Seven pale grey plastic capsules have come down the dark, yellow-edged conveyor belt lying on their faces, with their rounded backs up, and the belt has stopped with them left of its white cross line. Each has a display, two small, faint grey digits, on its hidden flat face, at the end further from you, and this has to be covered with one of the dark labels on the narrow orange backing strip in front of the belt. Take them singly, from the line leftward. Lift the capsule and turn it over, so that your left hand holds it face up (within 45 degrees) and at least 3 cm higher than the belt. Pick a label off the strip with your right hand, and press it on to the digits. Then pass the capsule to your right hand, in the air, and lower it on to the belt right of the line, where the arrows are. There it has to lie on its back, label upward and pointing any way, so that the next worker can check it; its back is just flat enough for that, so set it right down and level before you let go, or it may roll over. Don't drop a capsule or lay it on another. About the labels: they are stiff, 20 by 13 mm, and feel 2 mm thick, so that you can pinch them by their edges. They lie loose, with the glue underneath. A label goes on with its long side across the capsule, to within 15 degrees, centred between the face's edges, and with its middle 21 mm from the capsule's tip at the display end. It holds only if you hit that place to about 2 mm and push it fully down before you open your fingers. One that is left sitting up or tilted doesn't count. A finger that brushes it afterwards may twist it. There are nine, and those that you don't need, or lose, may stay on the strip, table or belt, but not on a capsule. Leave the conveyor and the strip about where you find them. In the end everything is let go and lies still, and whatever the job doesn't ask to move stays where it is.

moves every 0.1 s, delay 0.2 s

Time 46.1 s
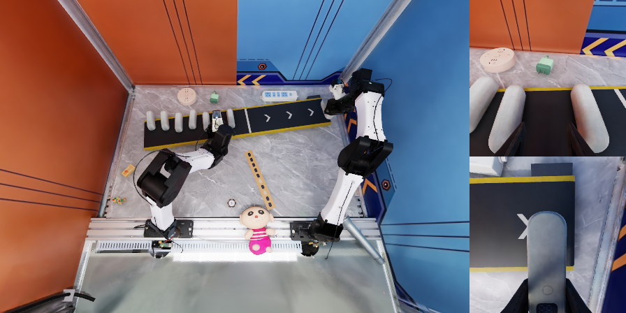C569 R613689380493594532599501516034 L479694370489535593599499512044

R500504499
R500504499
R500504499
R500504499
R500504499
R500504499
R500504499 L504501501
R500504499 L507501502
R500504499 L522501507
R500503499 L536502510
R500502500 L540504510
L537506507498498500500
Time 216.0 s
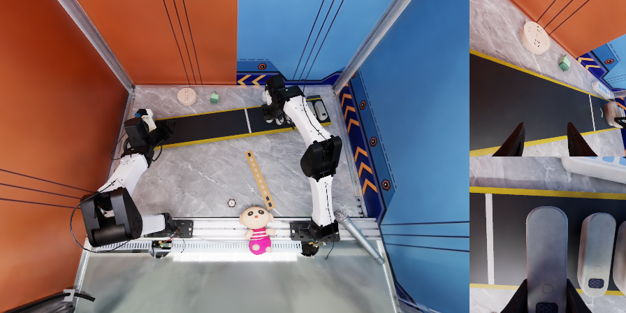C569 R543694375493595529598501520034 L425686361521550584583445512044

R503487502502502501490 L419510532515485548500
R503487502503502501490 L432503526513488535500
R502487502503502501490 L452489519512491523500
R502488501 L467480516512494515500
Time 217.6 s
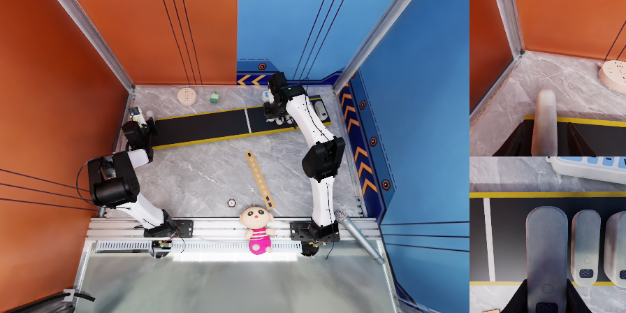C569 R544690375493595531598501517034 L395694373479536591597499523044

R500503500 L501502500
R500502500 L501501500
R500502500 L501501500
R500502500 L501501499
R500502500 L501501499
R500502500
R500502500
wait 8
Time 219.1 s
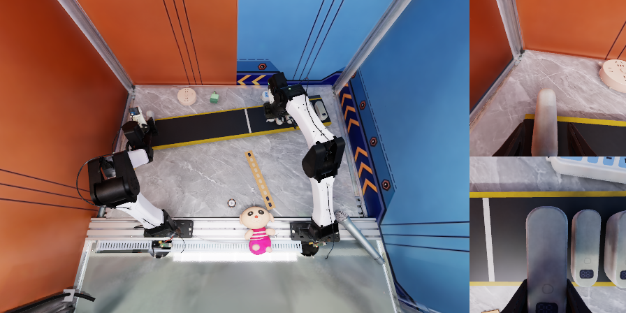C569 R544691375493595531599501517034 L395694373480537591597499522044

R499503500 L500500500500501500500
R499504500 L500500500500502499500
R500509500 L499503503
R500515500 L498507505501503500500
R500521499 L498515510
R499522501 L498522514
R499520503 L498523517
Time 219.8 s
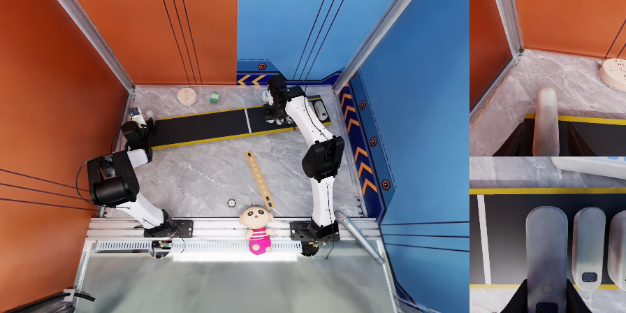C569 R544695375494595529599501517034 L394697373481538591598498521044

R498517505 L497520519503501501500
R498511506503500501490 L498512518504501501500
R498506506503500501490 L499506515505501501500
R499504502 L500500510505501501500
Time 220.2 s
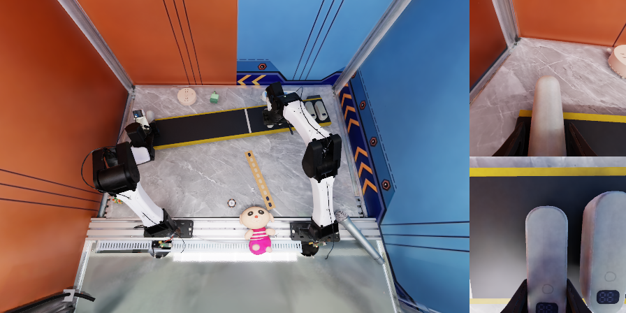C569 R544703375494595529599501517034 L393707377482540590598498521044

R499505500 L501497507504501501500
R500504498 L502496506503501501500
R500504497 L502496506503501500500
R500504497 L502497505
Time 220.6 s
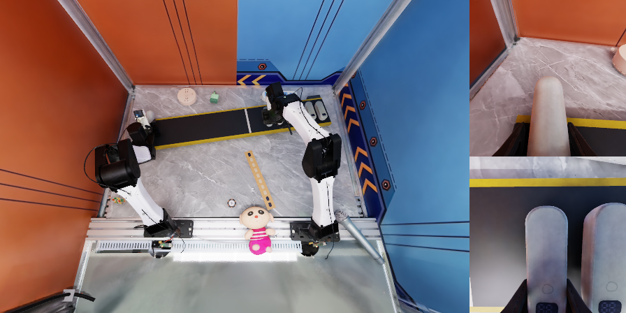C569 R544703376493595531599501517034 L392707378482539590598498521044

R500504497 L502498504
R500504496499500500514 L502499503502501500471
R500504496499500500511 L501500502501500500471
R500504497499500499510 L500499501501500500481
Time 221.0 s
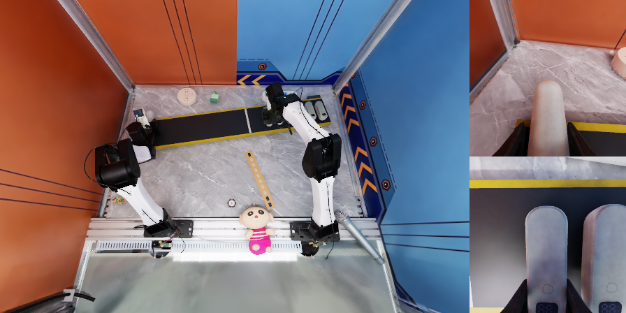C569 R544703376493595532599501517035 L393707379482537591598498520034

R499498500 L500499501500500500481
R499495501 L499499501500499500481
R500495502
R500492501 L499496500
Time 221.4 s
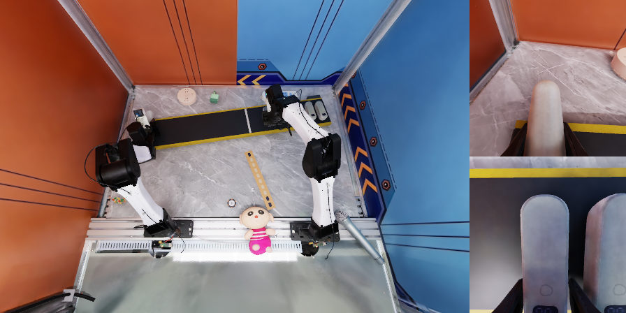C569 R544705375494595530599501517045 L392707379482537591598498520034

R500489499 L499493500
R501476495 L499479500
R502464490 L500464499
R502454488 L508451495500500499490
R502450488 L516438492
R500452485 L537436484503503490490
R498458481 L555445475501506480490
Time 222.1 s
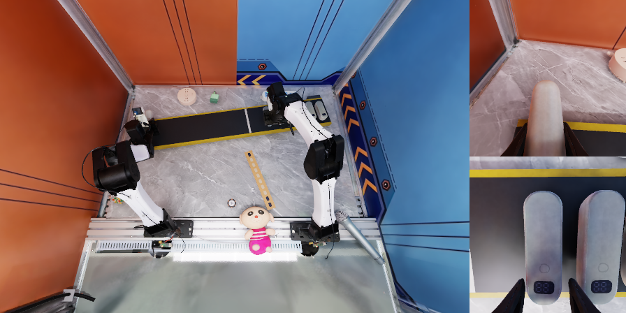C569 R545696373494595531599501517045 L394699378483540590598498519034

R488463467497499500500 L571460463494509462490
R477465455496498499500 L580472457488513449490
R465478443492496498500 L586481452480514438490
R460494436488495497500 L591486449473514433490
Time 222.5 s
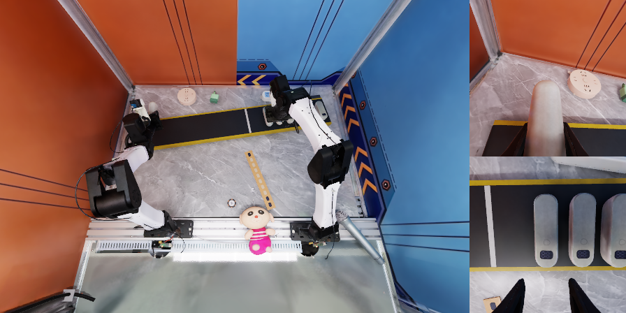C569 R543685367494595531599501517045 L412681373501540592595472511034

R461518437483494495500 L595492446465513431490
R465536440480493494500 L597490445460513432490
R471549447478493494480 L596485446455511434490
R473559452478493494480 L595479447451510437490
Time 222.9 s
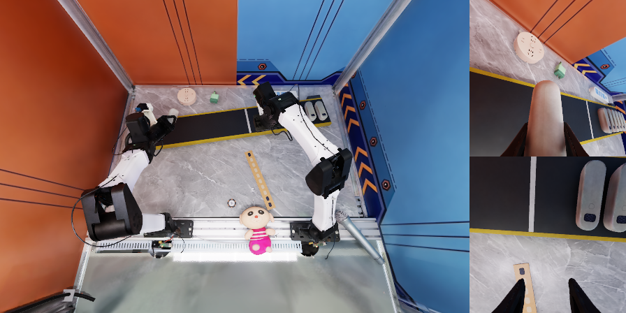C569 R527684348494598520596500527041 L444680358545550574556420520034

R479567461479494494488 L590478448446509441490
R484570466481495494500 L585478449442509444490
R490556476486497496500 L566482457436510449490
R493540485491498498500 L549487466432511453490
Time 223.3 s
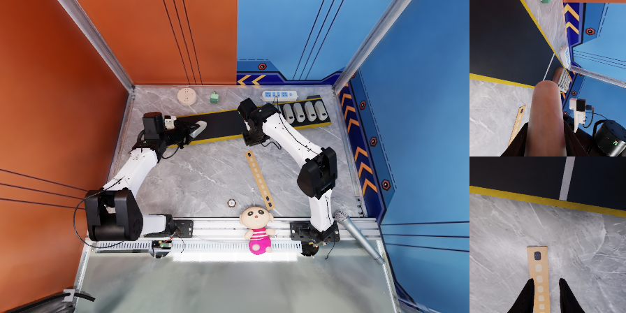C569 R521700337499600504594499534025 L472676344578544544512420558034

R495524491495499500500 L529488476435511460490
R497517493496500500500 L515486480440512467490
R499515491495500499500 L508483482456511475490
R499514491495500499500 L503482484469508482490
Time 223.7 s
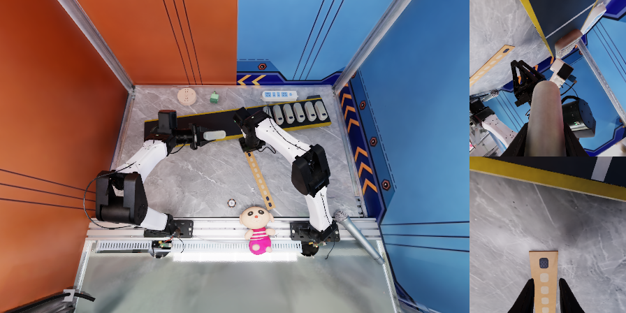C569 R519705337499600502594500534025 L482676340593531518496459591034

R500514490495499498500 L501484482480506488490
R500513490495499498500 L501487484486505491490
R501513491495499498500 L501489488490504493490
R501510493496500499500 L500491489492503494490
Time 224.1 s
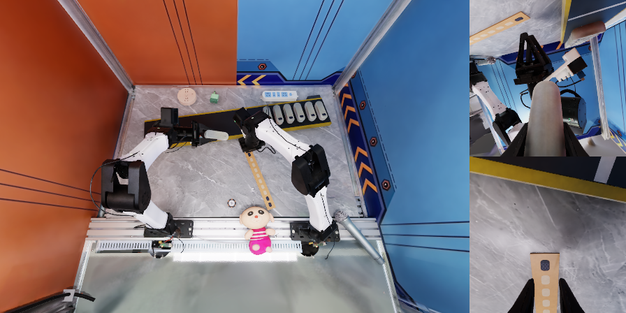C569 R519706336499600501594500535025 L483673339597523508497478598034

R501506496 L500492490492502495490
R500501498 L500492490493502495490
L500493491494502496490
L500495493496502497490
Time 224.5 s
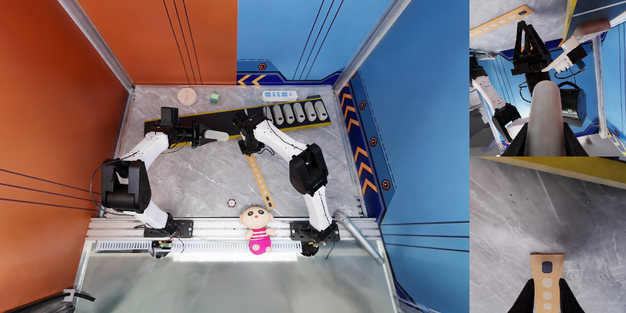C569 R519708335500600498594501535025 L483673338598521507497482598034

L500496495
L499497498
L499497500
L500497501
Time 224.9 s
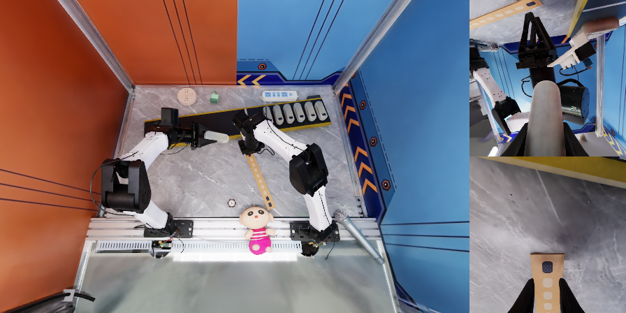C569 R519708335500600498594501534025 L483672336598518504498488599034

L500498501503500500490
L501498501
hold
hold
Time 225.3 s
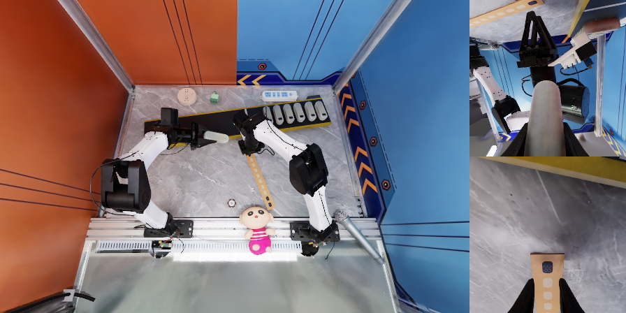C569 R519708335500600498594501534025 L483672336598518504498488599034

hold
hold
hold
hold
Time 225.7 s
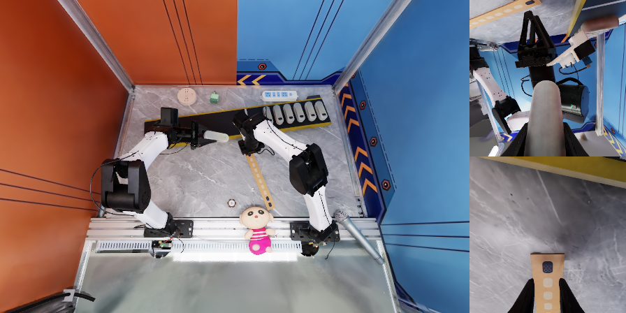C569 R519708335500600498594501534025 L483671336598518505498486599034

hold
hold
L500502499
L500502499
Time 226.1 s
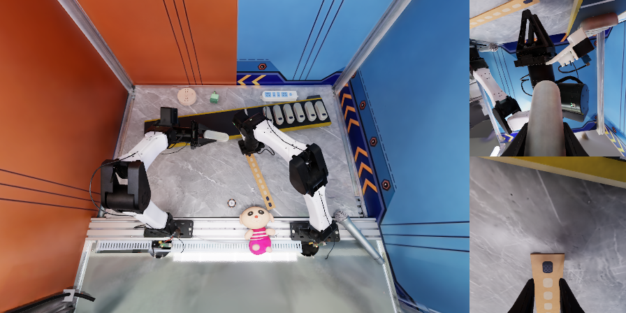C569 R519708335500600498594501534025 L483671336598518505498484599034

L499502499
R500502500 L499502499
R501504500 L500502499
R501510500 L500502499
R501515500 L500502499
R501515500 L500502499
R500514501 L500502499
R500512502
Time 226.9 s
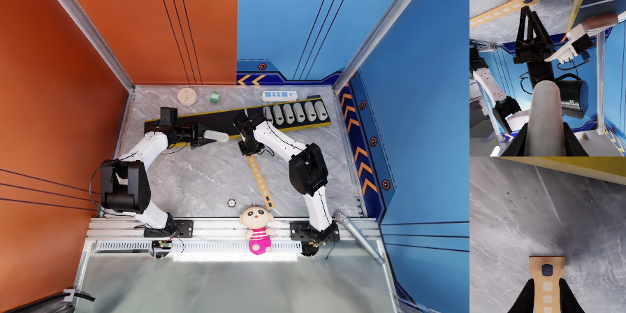C569 R519711334500600498594501534025 L483671336598518505498485599034

R500512501
R501512500
R501512499
R502511499
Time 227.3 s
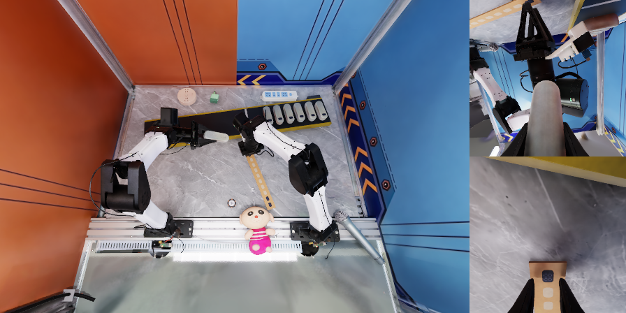C569 R519712335499600499594501534025 L483671336598518505498485599034

R501510499
R502510499
R502510498
R502510498
R502509498
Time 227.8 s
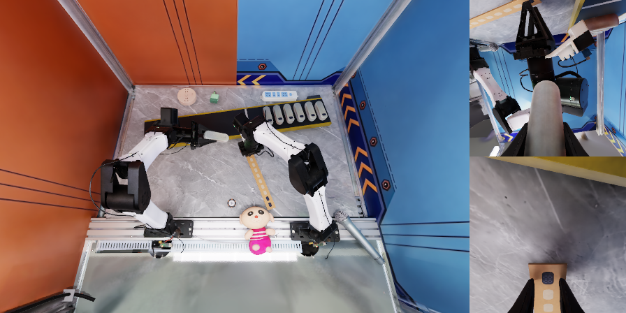C569 R519712335499600499594501534025 L483671336598518505498485599034

R501506499499500499492
R501503500499500499492
R501503500499500499492
R501503500
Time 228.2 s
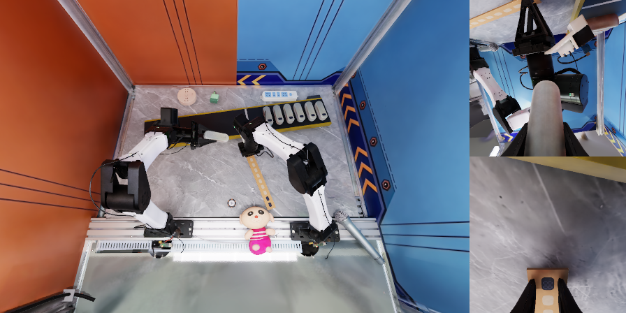C569 R519714335499600499594501534019 L483671336598518505498485599034

R501503500499500499494
R501503499
R501503499499500499495
R501503499
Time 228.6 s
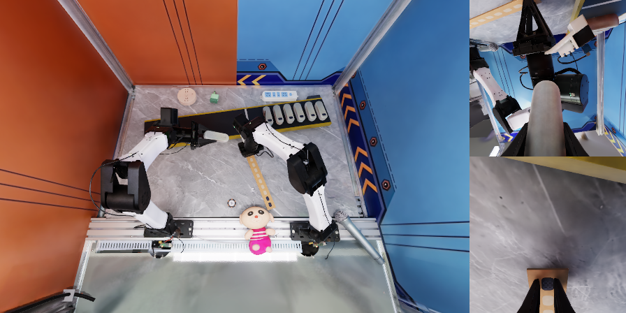C569 R519714335499600498594501534012 L483671336598518505498485599034

R501503499499500500495
R501503499
R501503499
R501503499
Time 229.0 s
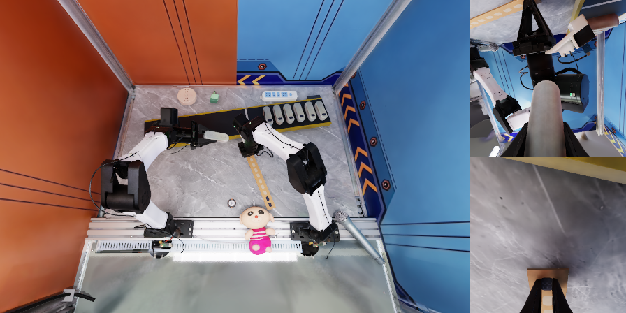C569 R519714335499600498594501534011 L483671336598518505498485599034

R501503499
R501498499
R502494499
R502484498
R502475498
R501464498500501502490
R498453500502503505490
R493439503504505512504
R488427504505507518500
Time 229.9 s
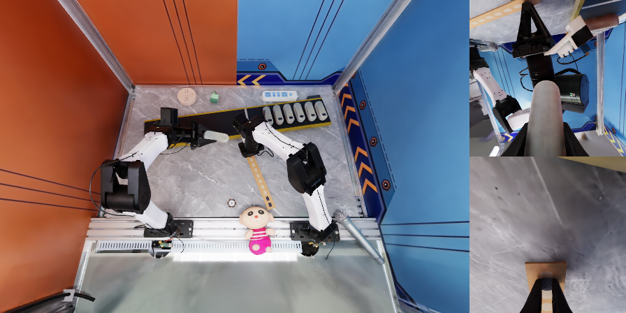C569 R520712333501600495594501534011 L483671336598518505498485599034

R484413505507510524490
R481404507509512527490
R478403506510512528504
R475407504509512529500
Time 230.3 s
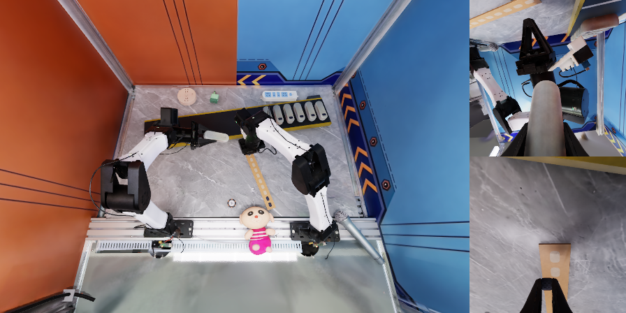C569 R517700334487599495595513527011 L483671336598518505498485599034

R472412502508512529490
R470413502507512529490
R463416505508511527504
R457417506510510526500
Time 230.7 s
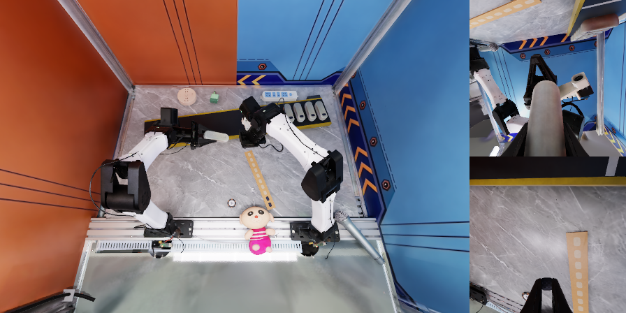C569 R509683334465594500593535514011 L483671336598518505498485599034

R458435506510507521490
R459455503508504517490
R470467502507502512504
R479473505506502510500
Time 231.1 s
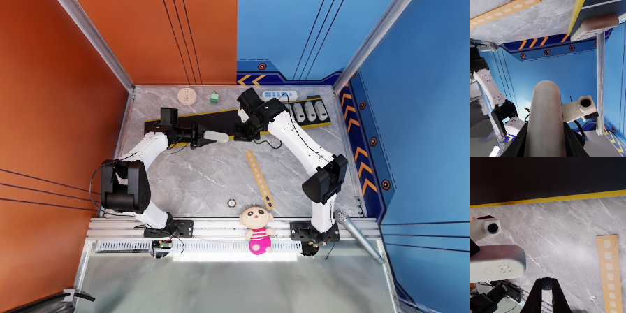C569 R500674335453588505588546509011 L483671336598518505498485599034

R488473506507501508490
R491471506507501508490
R492469505507500508504
R493470504507500507500
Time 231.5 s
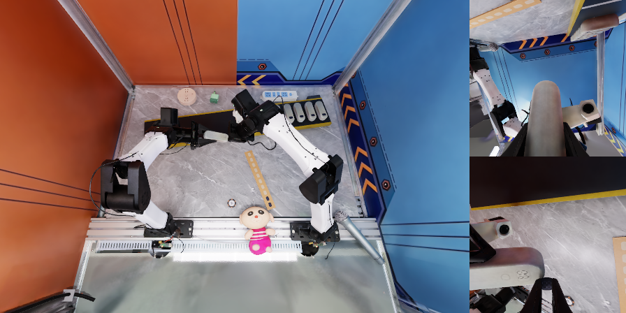C569 R496675335452587506588548507011 L483671336598518505498485599034

R493470503507500507500
R493470504507500507490
R494471503507499507490
R495474501506499506504
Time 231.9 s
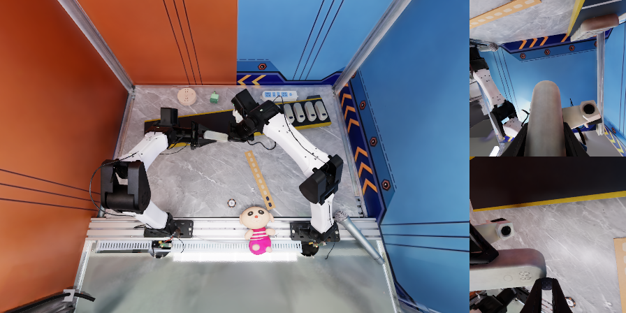C569 R495673336450586508587550507011 L483671336598518505498485599034

R498479499504499504500
R500484498503500502500
R500490498502500501490
R501498498
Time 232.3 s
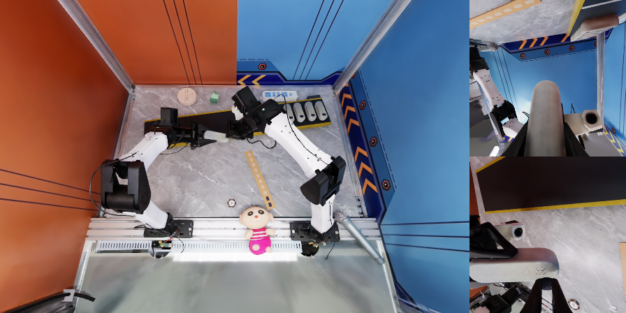C569 R494668337446584511584553509011 L483671336598518505498485599034

R501503499500500499504
R502505500
R502505500
R502505500499500499490
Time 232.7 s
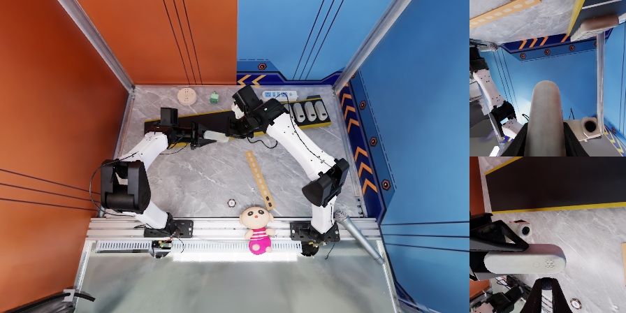C569 R494666336445583512584554510011 L483671336598518505498485599034

R502505500
R502505500499500499504
R501505500
R501503501
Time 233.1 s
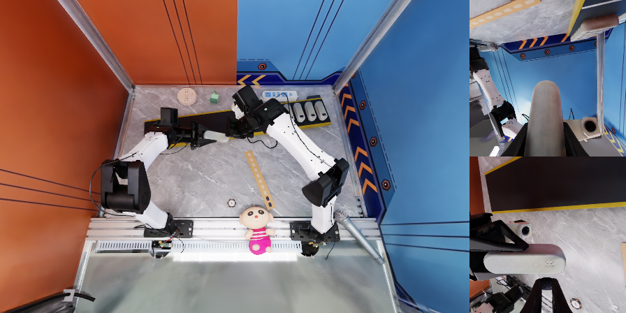C569 R494666336446583511584553510011 L483671336598518505498485599034

R501502501500500499490
R501502501
R501502501500500500504
R500503501
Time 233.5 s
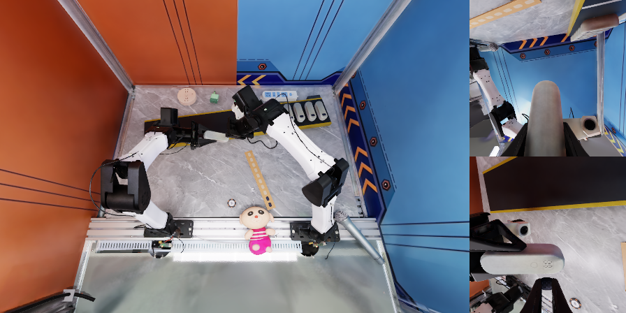C569 R494667336446583511584553510011 L483671336598518505498485599034

R499504501500500500490
R497505502
R496508502500500500504
R495508502
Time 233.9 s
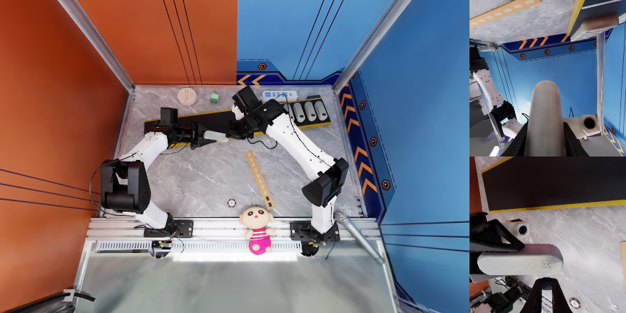C569 R494668336446584511584553510011 L483671336598518505498485599034

R495508501500500500490
R496507501
R496507500500500499504
R497505500
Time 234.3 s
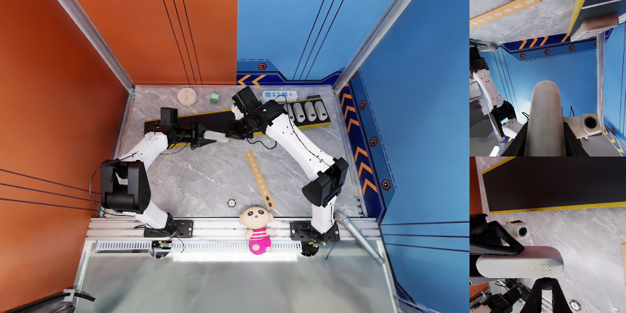C569 R494669336446583511584553510011 L483671336598518505498485599034

R496503500
R497503500500500500490
R497503501
R498503501499501500504
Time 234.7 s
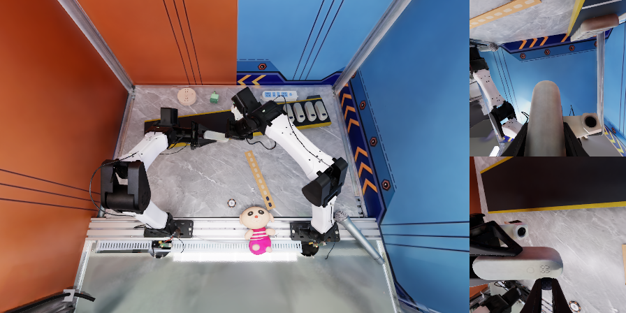C569 R494669336446583511584553511011 L483671336598518505498485599034

R499504501
R499504500499500499490
R500504501
R500503501499500499504
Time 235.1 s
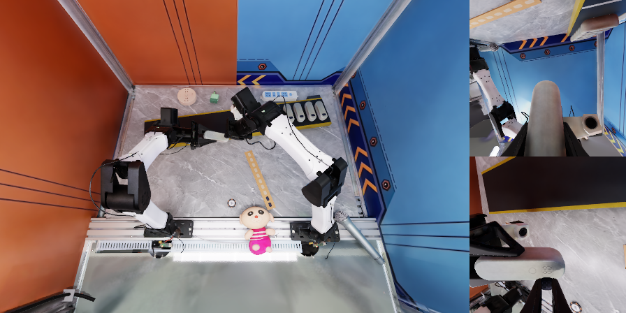C569 R493669336446583512584553510011 L483671336598518505498485599034

R500502501
hold
R501497500500500500490
R501497499
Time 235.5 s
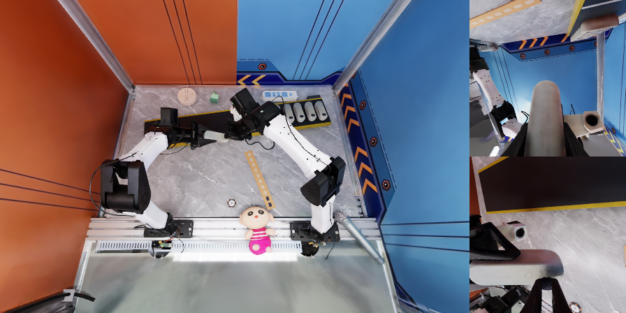C569 R493671336447584511584553510011 L483671336598518505498485599034

R501498499500500500504
hold
R501498499500500500490
R501499500
